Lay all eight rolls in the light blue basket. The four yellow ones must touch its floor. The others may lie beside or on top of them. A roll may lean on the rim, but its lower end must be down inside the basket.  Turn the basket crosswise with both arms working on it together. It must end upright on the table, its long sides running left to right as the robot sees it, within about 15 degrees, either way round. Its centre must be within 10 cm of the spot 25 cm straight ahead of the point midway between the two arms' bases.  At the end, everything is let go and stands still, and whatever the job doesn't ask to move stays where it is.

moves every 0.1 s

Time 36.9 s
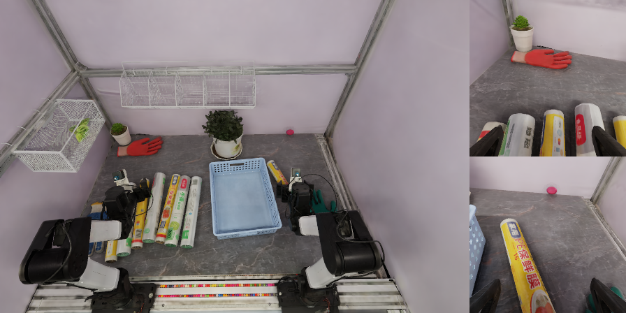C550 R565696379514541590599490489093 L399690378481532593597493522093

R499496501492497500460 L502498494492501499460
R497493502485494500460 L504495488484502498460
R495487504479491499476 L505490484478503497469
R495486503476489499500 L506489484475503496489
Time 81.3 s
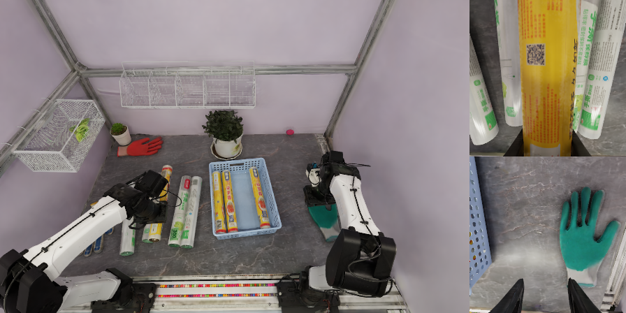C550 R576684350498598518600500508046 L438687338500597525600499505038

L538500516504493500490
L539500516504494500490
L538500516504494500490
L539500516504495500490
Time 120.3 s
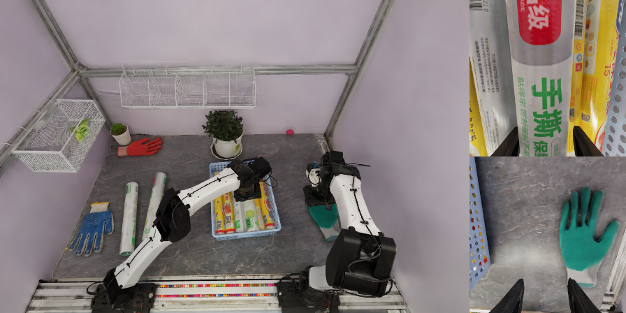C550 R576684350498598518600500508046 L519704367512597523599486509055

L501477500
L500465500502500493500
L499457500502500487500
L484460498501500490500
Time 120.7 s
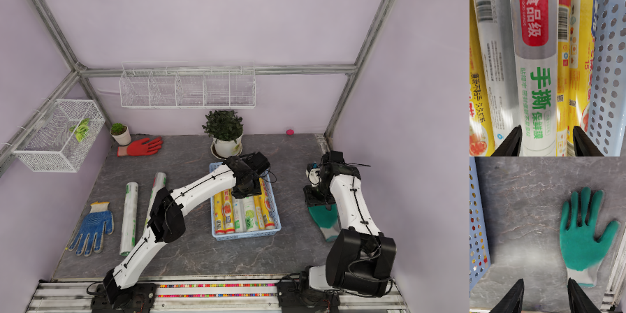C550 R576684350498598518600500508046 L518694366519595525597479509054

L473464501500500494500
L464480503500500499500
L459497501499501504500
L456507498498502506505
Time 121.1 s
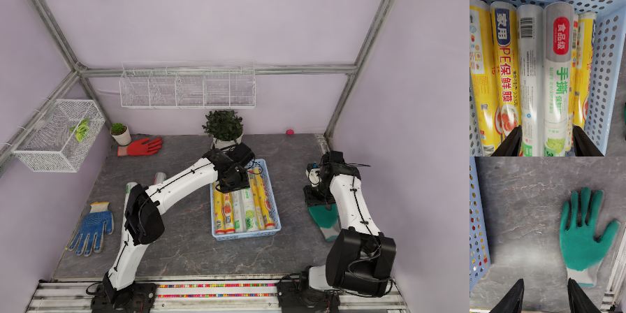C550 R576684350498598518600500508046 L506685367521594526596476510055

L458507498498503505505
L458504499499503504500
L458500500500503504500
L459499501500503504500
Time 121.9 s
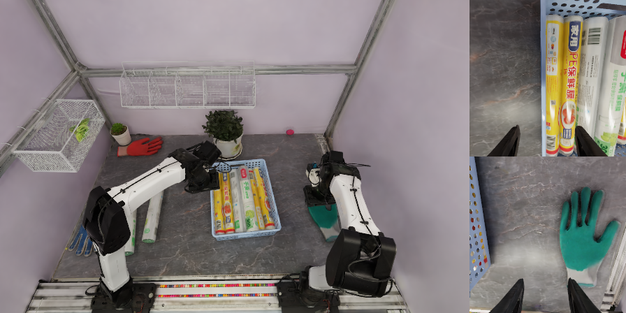C550 R576684350498598518600500508046 L478684366514596526598483510059

L457503498499503505500
L457503498498504505500
L457503498498504505500
L456504497498504505500
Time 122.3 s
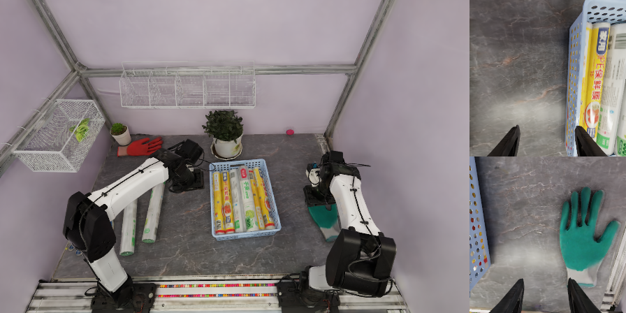C550 R576684350498598518600500508046 L463682366511596526599487509059

L456505495497504506500
L456504495497504506500
L457504495497505506500
L456505493496505506500
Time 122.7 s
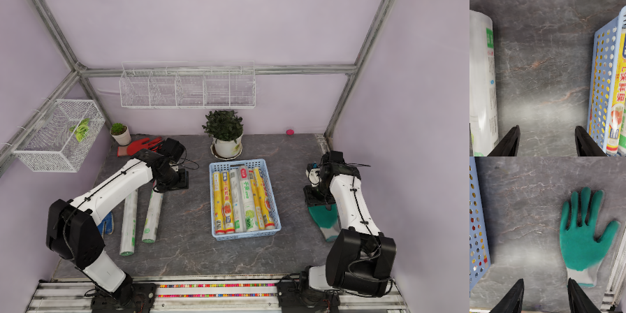C550 R576684350498598518600500508046 L451681366508596527599490509059

L455505492496505506500
L455505492495504506500
L458505492495504505500
L471506492495505504500
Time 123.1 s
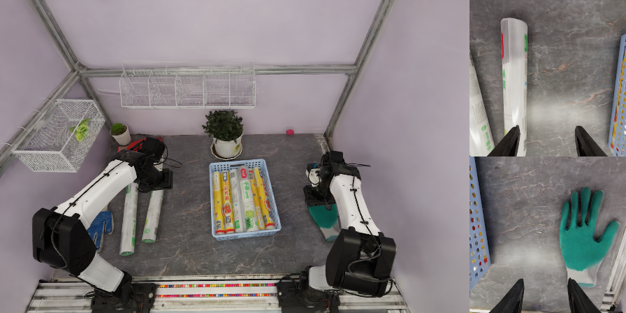C550 R576684350498598518600500508046 L435680366503596528599495509059

L476507491495505504500
L479507492495505504500
L477507492495503503500
L479507493495503503500
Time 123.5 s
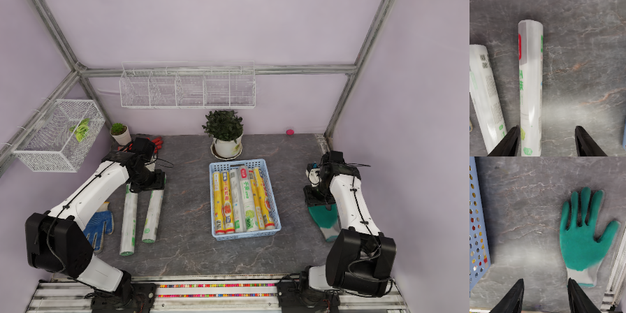C550 R576684350498598518600500508046 L427680365501596528600497507059

L486507493495503502500
L490507493495503502500
L491507493495502501500
L490507493495502501500
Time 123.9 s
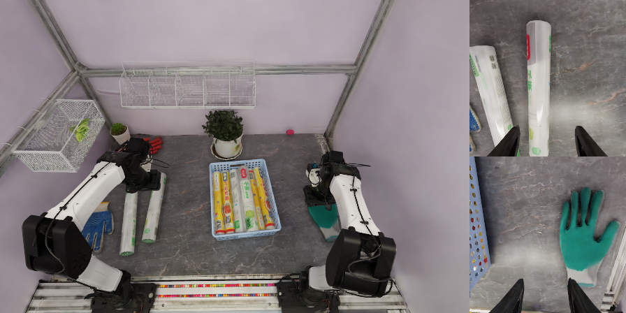C550 R576684350498598518600500508046 L425680365500596528600499506059

L489507493495502501500
L490507493495502501500
L490507493495502501500
L493507494495501501500
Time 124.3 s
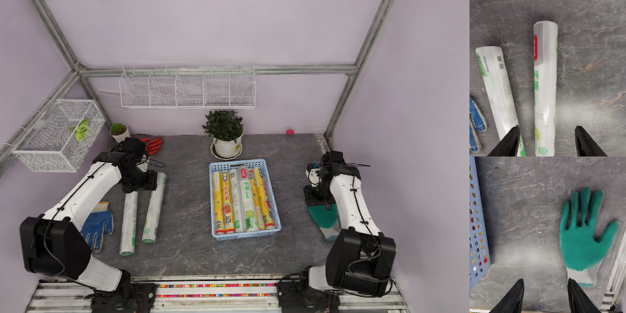C550 R576684350498598518600500508046 L421680365499596528600500505059

L496507494495501500500
L499507494495501500500
L499507494495501500500
L499507494495501500500
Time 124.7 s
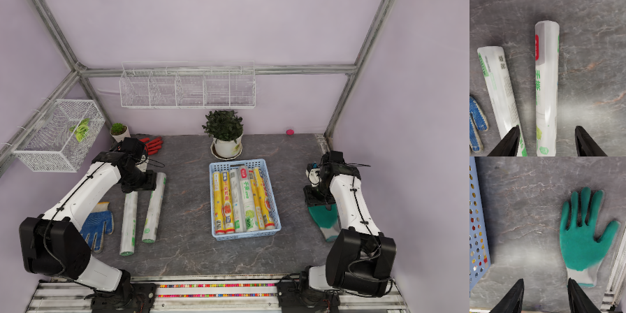C550 R576684350498598518600500508046 L421680365498596528600500505059

L499507494495501500500
L499507495495501500500
L500506497496501500500
L500506498
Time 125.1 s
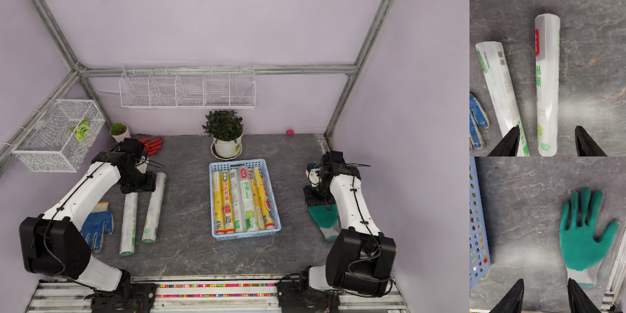C550 R576684350498598518600500508046 L420681363499597525600500504059

L500505500
L500503501
hold
hold
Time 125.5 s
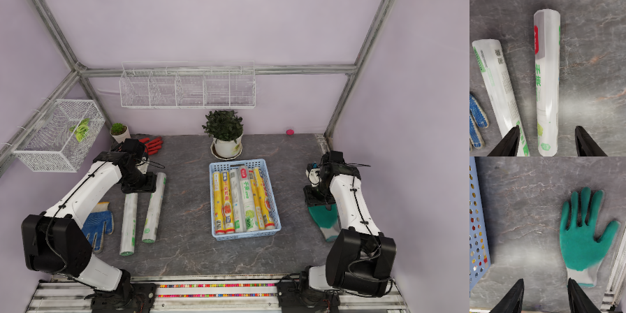C550 R576684350498598518600500508046 L420682363499597523600500504059

hold
hold
L500514501
L500528501
L500541501
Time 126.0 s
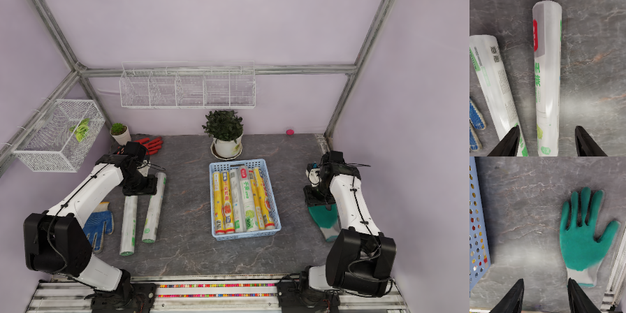C550 R576684350498598518600500508046 L420687361499598521600501504059

L500544504
L501543509504500500500
L501541512506500499500
L501538512506500499500
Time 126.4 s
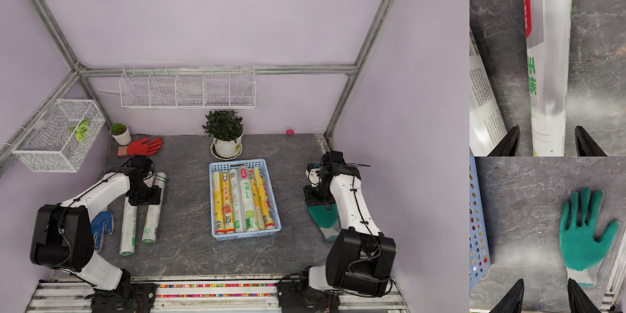C550 R576684350498598518600500508046 L420702360498598518600501504059

L501535513506500500500
L501527513506500500500
L501521512506500500500
L501515510506500500500
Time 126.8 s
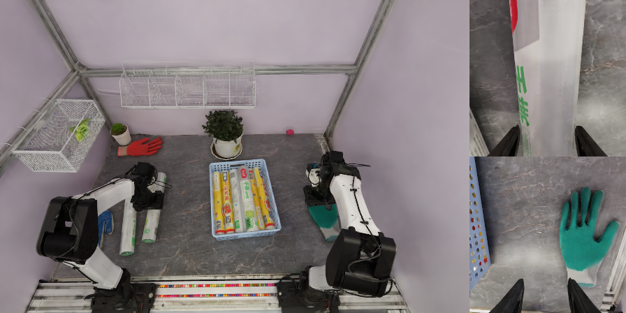C550 R576684350498598518600500508046 L420712361499598520600500504059

L501511509505500500500
L500510507504500500500
L500509506503500500500
L500507504502500500460
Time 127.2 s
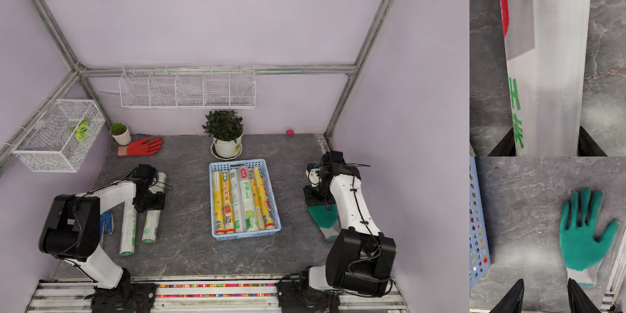C550 R576684350498598518600500508046 L420715362499598522600500504053

L500504503502500500460
L500502502502500500460
L500502502502500500460
L500502502502500500460
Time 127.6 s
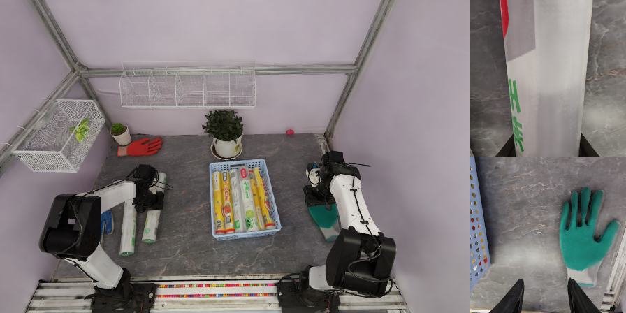C550 R576684350498598518600500508046 L420715362499598522600500504048

L500478502
L501454502
L517438503502498500490
L533426508504497500490
L551431507504496500490
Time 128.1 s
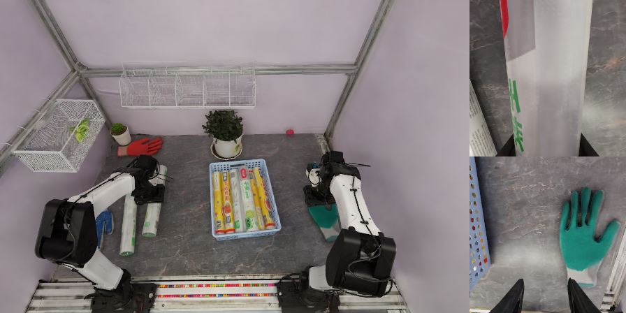C550 R576684350498598518600500508046 L424703364500598522600500504048

L558441501502494501490
L539460495500492502490
L519475495499491502490
L500489495498492503490
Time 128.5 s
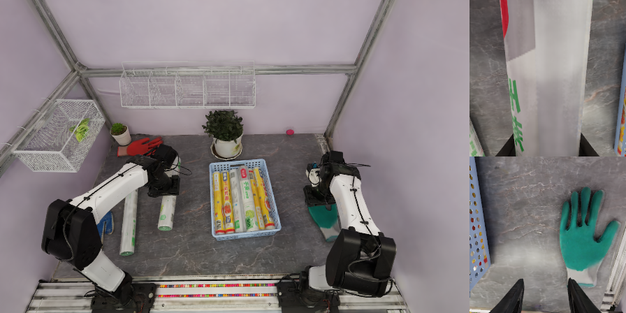C550 R576684350498598518600500508046 L441689364502597523600497504048

L494493498499494504490
L497491502502496503490
L499488506504497502490
L500488507505498502490
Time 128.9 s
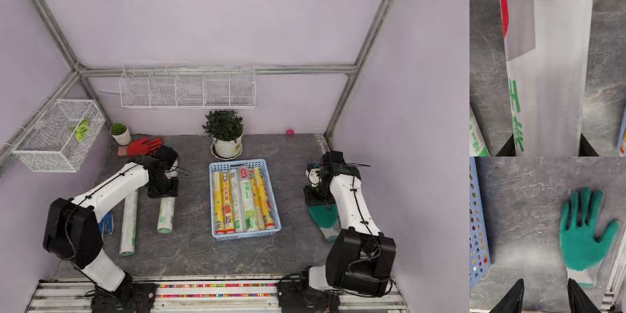C550 R576684350498598518600500508046 L440690362499598519600499507048

L500488507505498502490
L500489507504498501490
L500492504503499501490
L500495501
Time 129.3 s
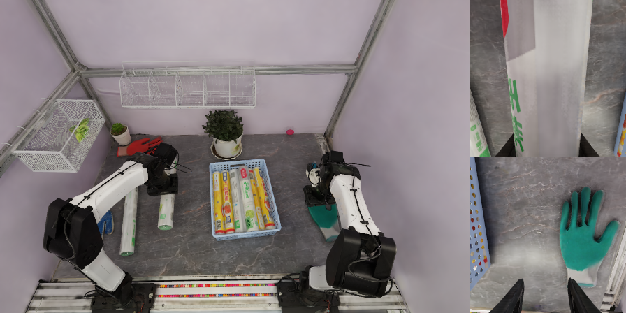C550 R576684350498598518600500508046 L440688364497597523600500510048

L501498499
hold
hold
hold
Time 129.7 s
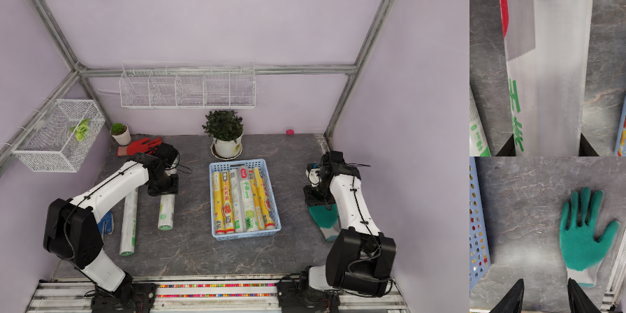C550 R576684350498598518600500508046 L440687364497597523600501510048

hold
L514499501
L529500501502500500490
L542500503
L546504505502499500490
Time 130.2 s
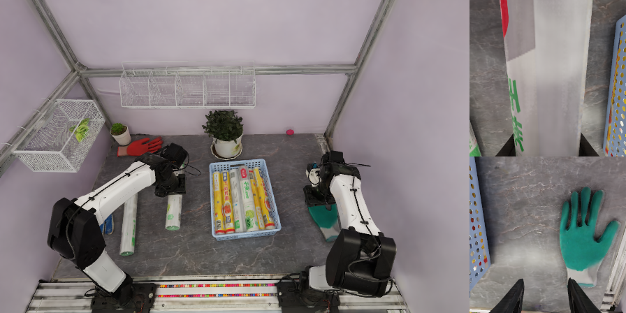C550 R576684350498598518600500508046 L448686364498597526600500507048

L542508506
L539509505501496501490
L539507505501496501490
L540506505502497501490
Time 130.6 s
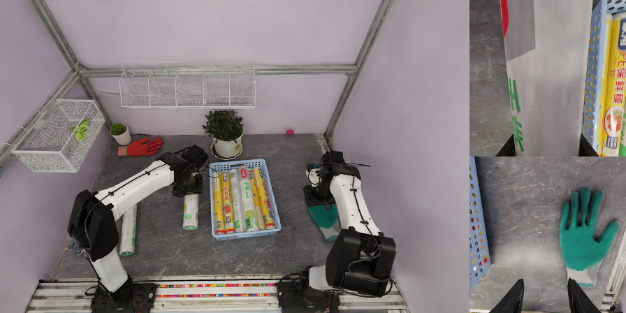C550 R576684350498598518600500508046 L464686365499596528600499507048

L540506506502497502490
L540507505502497502490
L539509505501497502490
L538509505501497503490
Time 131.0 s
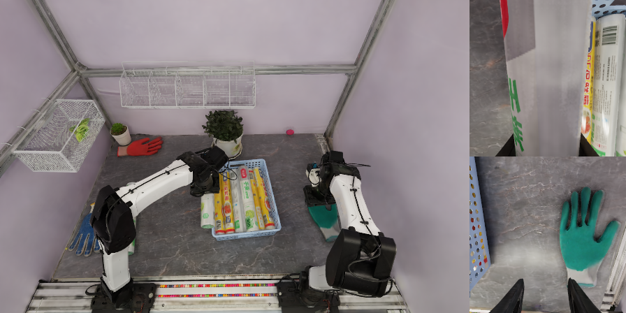C550 R576684350498598518600500508046 L480686366500595531600498506048

L537509505501497503490
L537509505501497503490
L537510504502497504490
L537511504502497504490
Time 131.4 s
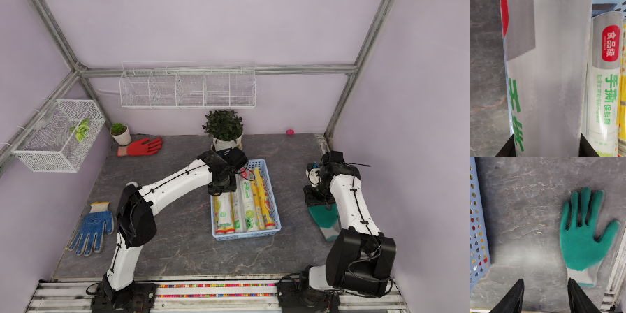C550 R576684350498598518600500508046 L495686368500594534600497507048

L534517502502497505490
L529521499501497505490
L516521498500497505490
L504526498497497505490
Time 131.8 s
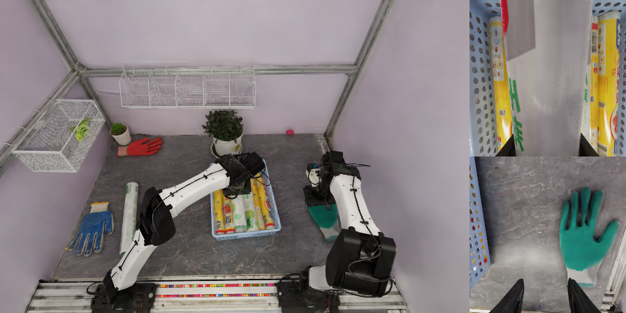C550 R576684350498598518600500508046 L506689367500593535600498507048

L496527498495498504490
L496528499495498503490
L496530499494499503490
L497532498493499503490
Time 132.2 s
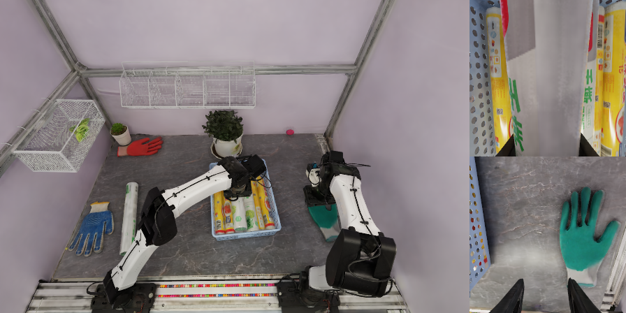C550 R576684350498598518600500508046 L506692366498594534600499508048

L497532499492499502490
L497531500491499502490
L496529501491499501490
L496528502491499501490
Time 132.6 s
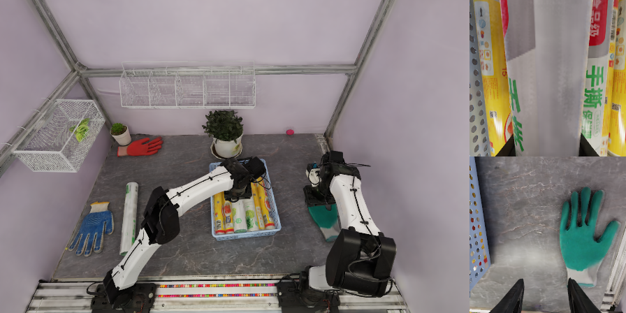C550 R576684350498598518600500508046 L506697365498596529600500508048

L496524502491499501490
L497519502493500501490
L497515501494500501490
L496513499495500501490
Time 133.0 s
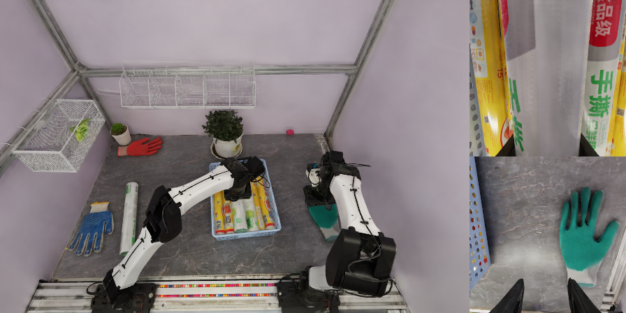C550 R576684350498598518600500508046 L506699366498597526600500509048

L496512499496500501490
L496513500496500502490
L496513500496500502490
L496512500496500502490
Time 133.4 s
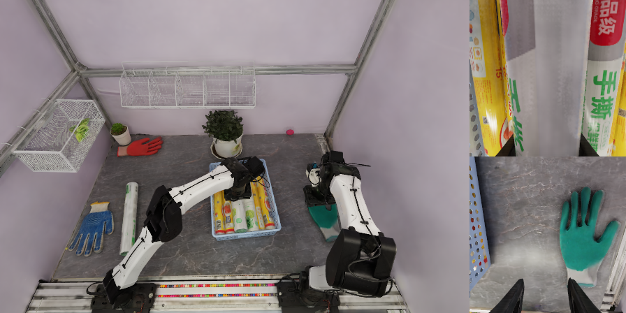C550 R576684350498598518600500508046 L505701366498597524600500510048

L497509500497500501490
L499503500
hold
hold
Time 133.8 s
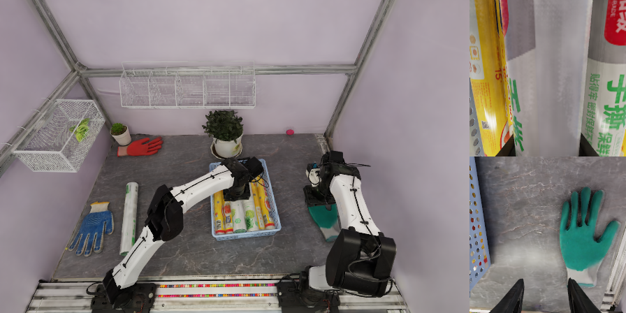C550 R576684350498598518600500508046 L505703366497598522600501510048

hold
L501499499500501500514
L501500499500501500508
L500500499500500500507
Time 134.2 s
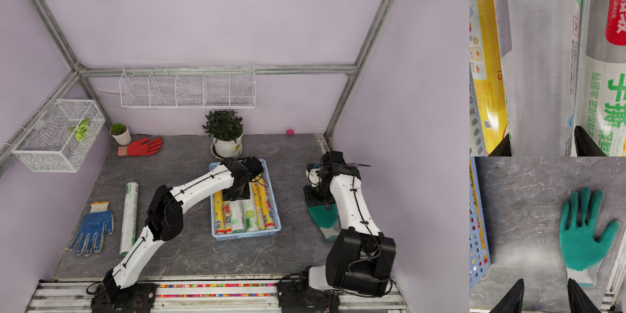C550 R576684350498598518600500508046 L504702366496598522600502509057

L502501499
L503501499
L503501500
L502501500
L502492500
L502483500
